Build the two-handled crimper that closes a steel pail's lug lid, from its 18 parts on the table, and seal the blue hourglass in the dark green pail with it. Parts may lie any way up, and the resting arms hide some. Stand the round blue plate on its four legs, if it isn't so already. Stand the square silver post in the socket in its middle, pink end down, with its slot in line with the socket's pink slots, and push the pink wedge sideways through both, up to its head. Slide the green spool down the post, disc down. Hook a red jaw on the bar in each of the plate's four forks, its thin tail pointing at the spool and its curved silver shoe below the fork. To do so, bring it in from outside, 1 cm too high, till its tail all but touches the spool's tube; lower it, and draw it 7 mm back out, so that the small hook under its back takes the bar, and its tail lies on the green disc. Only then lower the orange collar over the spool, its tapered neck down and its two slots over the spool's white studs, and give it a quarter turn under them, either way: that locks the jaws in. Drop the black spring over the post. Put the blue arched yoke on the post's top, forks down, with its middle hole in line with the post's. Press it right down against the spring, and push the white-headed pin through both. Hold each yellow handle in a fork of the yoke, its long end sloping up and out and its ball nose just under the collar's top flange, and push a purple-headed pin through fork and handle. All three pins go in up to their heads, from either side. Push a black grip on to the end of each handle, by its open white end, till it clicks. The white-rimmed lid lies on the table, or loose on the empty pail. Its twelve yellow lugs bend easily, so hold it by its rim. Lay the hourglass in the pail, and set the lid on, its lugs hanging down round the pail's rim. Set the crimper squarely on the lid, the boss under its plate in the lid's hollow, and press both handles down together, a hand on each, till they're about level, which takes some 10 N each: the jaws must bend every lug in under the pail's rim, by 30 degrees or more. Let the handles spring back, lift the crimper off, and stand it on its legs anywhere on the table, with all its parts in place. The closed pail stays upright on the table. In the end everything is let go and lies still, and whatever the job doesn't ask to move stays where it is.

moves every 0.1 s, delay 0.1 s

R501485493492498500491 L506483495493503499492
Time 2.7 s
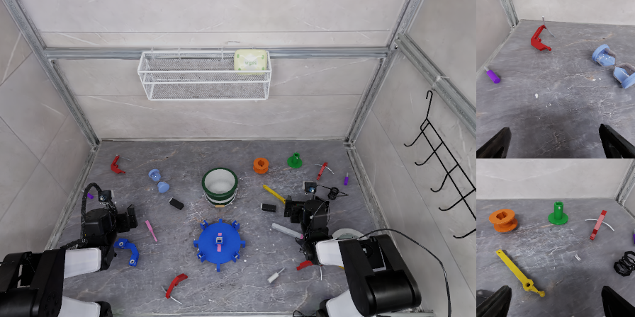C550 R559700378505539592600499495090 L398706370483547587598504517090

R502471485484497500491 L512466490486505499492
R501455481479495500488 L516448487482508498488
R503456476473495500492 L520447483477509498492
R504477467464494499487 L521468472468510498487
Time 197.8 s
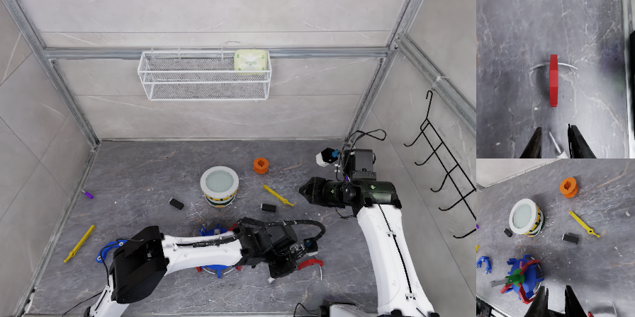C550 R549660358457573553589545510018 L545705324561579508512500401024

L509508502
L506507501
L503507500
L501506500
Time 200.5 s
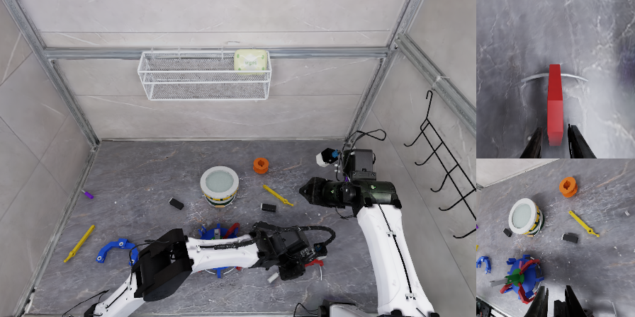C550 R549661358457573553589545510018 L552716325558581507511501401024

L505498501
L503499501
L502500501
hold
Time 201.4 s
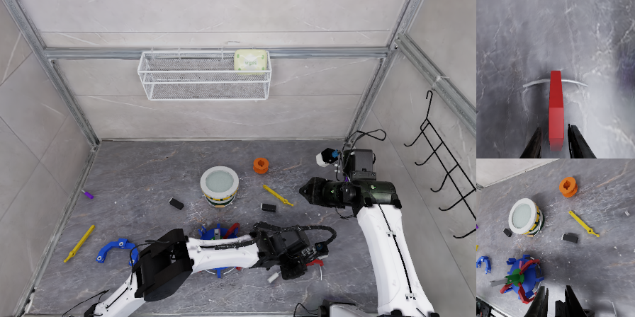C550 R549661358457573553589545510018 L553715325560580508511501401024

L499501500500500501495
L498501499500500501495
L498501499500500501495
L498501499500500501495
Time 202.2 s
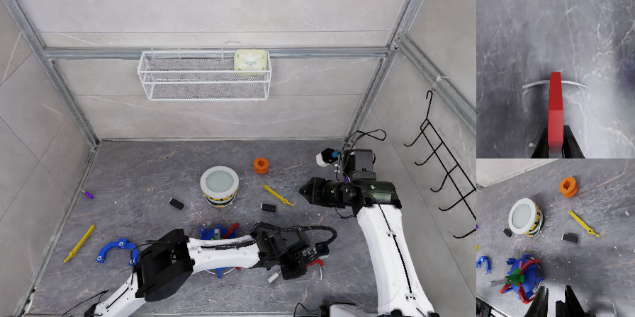C550 R549661358457573553589545510018 L554715326560580508511502401010

L498500499500500501495
L498500499500500500495
L498500499500501500507
hold
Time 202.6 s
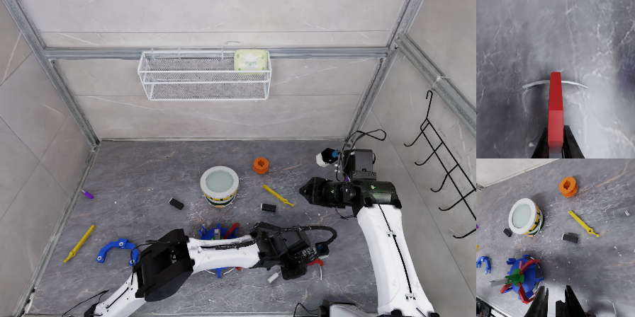C550 R549661358457573553589545510018 L554715326560580508511502401010

hold
hold
hold
hold
hold
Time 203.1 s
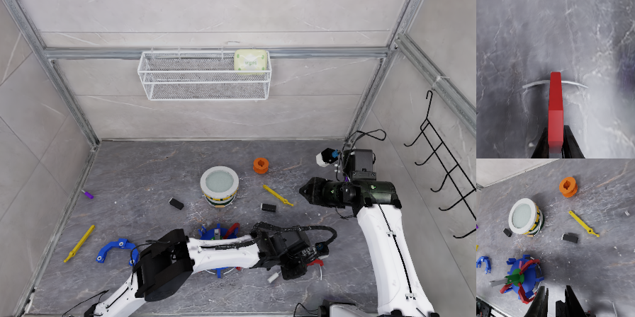C550 R549661358457573553589545510018 L554715326560580508511502401010

hold
hold
hold
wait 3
L496486501499498501490
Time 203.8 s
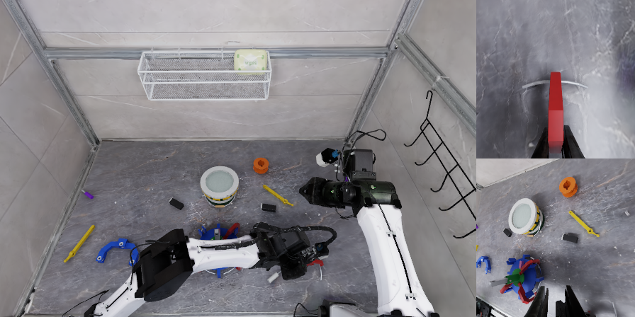C550 R549661358457573553589545510018 L554715325560579508511502401010

L494470503498496501491
L484465506494489501491
L478461510491483499491
L476458514489477496491
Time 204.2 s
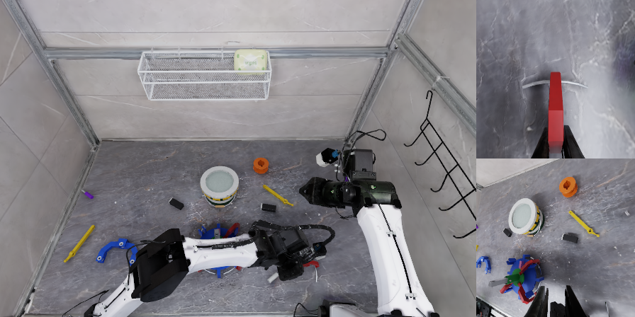C550 R549661358457573553589545510018 L549713324555583507514499401010

L475459518489474494491
L476461521489472493491
L476464519488472493491
L477465518488472493491
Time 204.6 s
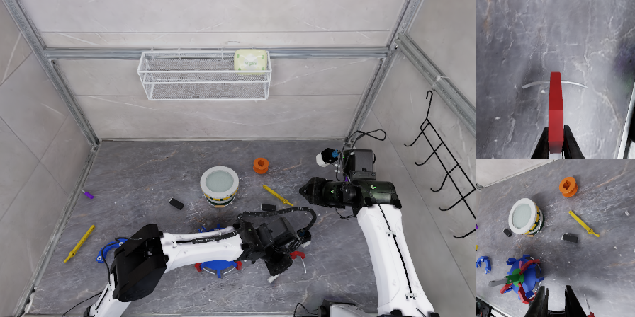C550 R549661358457573553589545510018 L538706326552585509535488407010

L477465518488472494491
L476464519489472494491
L475465519489472494491
L474467518488472494491
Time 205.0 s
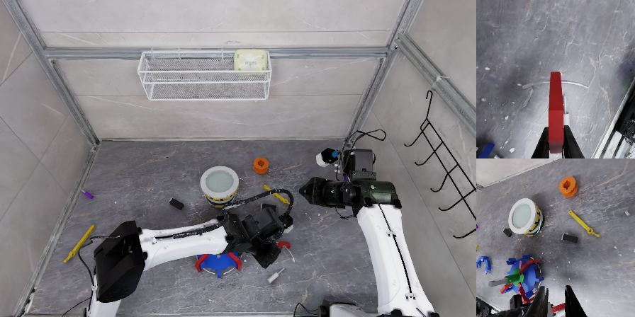C550 R549661358457573553589545510018 L529701329550586510555478419010

L474468517488472494491
L474469517488472495491
L473469516488472495491
L472470515488472495491
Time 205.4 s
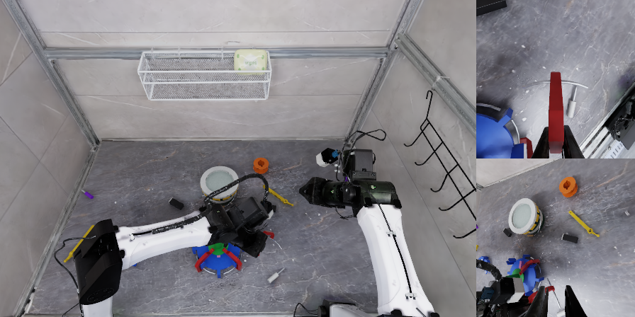C550 R549661358457573553589545510018 L517694333546588513575469442010

L471471514488472495491
L471471514488473496491
L471471514488473496491
L471472514487473496491
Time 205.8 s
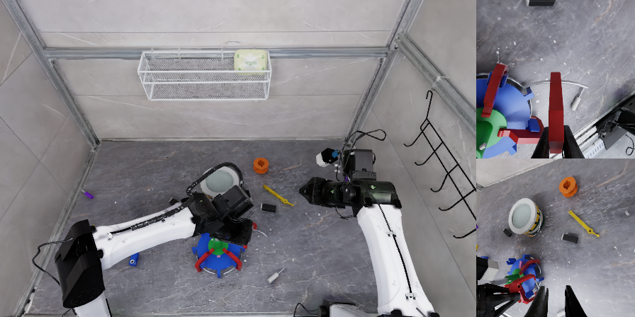C550 R549661358457573553589545510018 L506689337542590514587464467010

L472470514488473495491
L473468514488473495491
L474465514489473494491
L475463514489473494491
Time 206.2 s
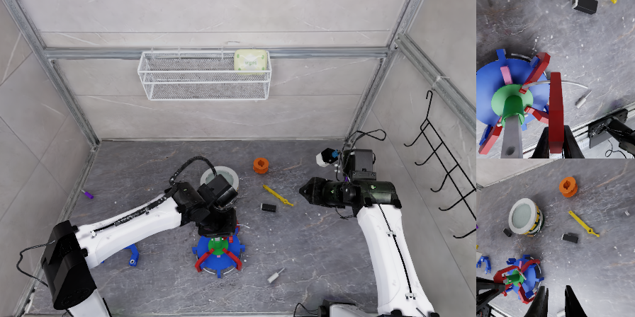C550 R549661358457573553589545510018 L495685339537592512593463496010

L474464513490473494491
L473465513489474495491
L472467513489474495491
L472468513489474496491
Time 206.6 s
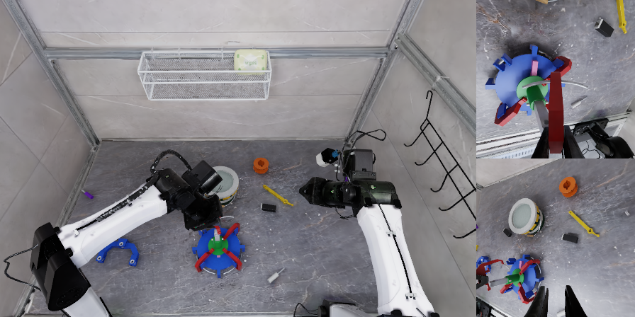C550 R549661358457573553589545510018 L485679343535593509590464524010

L471469511489474496491
L471469510489474496491
L470469510489474496491
L472479510488475498491
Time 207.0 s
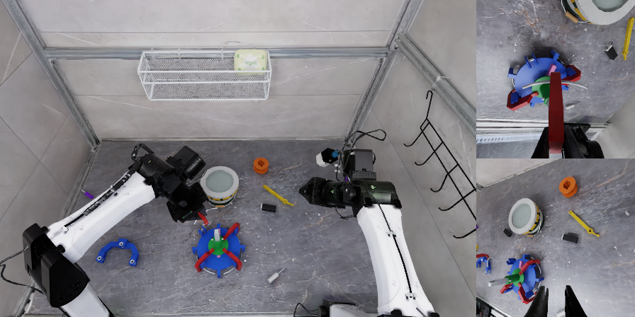C550 R549661358457573553589545510018 L474674346533594506581469550010

L474490510487476500491
L485511508487483502491
L496529508488489504491
L504541509489494505491
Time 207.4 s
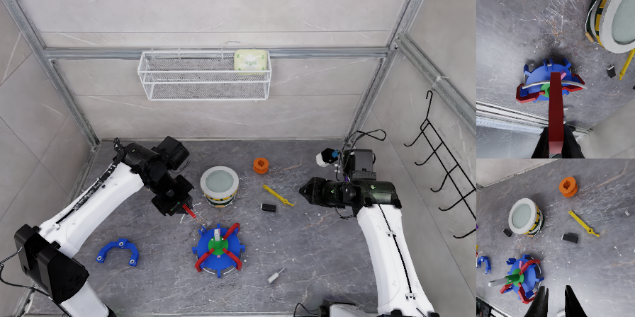C550 R549661358457573553589545510018 L466672348530595502569477568010

L506534508492495503491
L507532511495496502491
L508532512496497502491
L509537513495497503491
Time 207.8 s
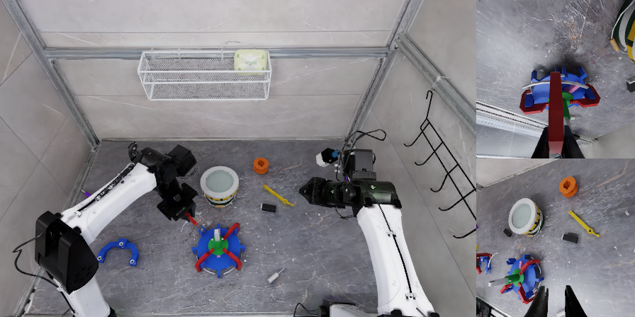C550 R549661358457573553589545510018 L465684348525597492569488572010

L508534512496497503491
L507530511497497503491
L506523510498497502491
L506521510498497502491
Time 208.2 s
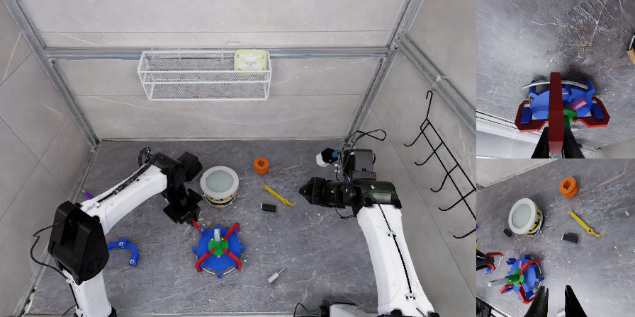C550 R549661358457573553589545510018 L467694349521597487568495573010

L505520508497497502491
L507518505498497502491
L508514503498498501491
L509511502
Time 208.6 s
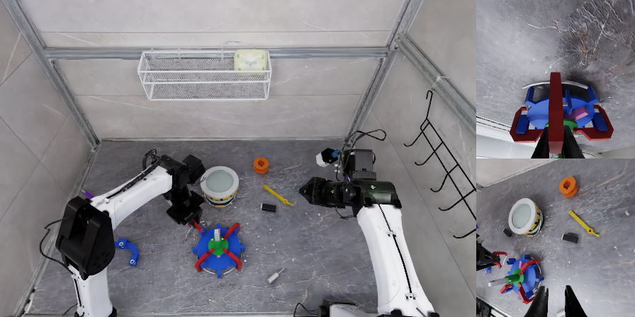C550 R549661358457573553589545510018 L467698350520597484568498573010

L510511501499498501491
L509511501499497502491
L509512500498497502491
L508510502499497501491
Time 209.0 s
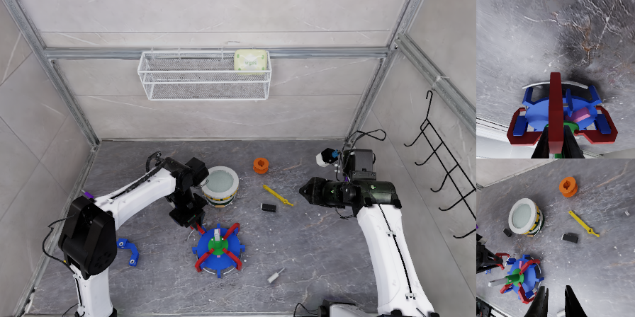C550 R549661358457573553589545510018 L469700349519597483569499573010

L505509503499497501491
L504507504499497501491
L504505505
L504505505
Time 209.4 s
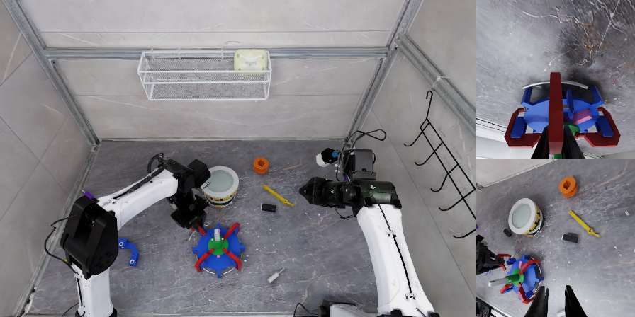C550 R549661358457573553589545510018 L470701348519597483568500573010

L504505505
L504503505
L504499505
L503496505
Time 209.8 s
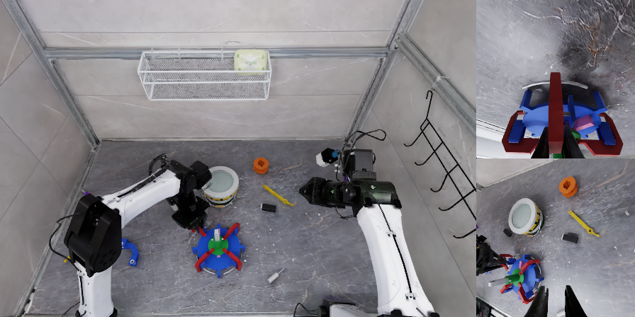C550 R549661358457573553589545510018 L470703348518597481567502574010

L502497503
hold
hold
hold
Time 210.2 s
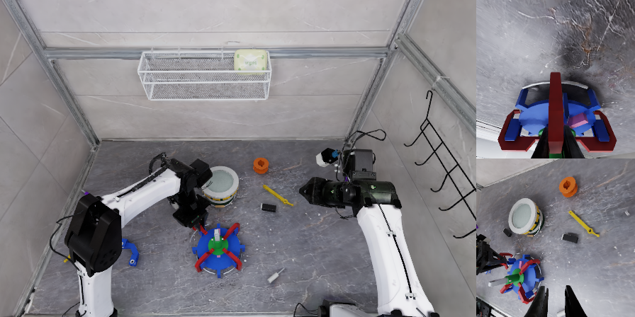C550 R549661358457573553589545510018 L471702349518597483566501575010

L503500499
L506500498501501499491
L508501498
L507501499
L504501499
hold
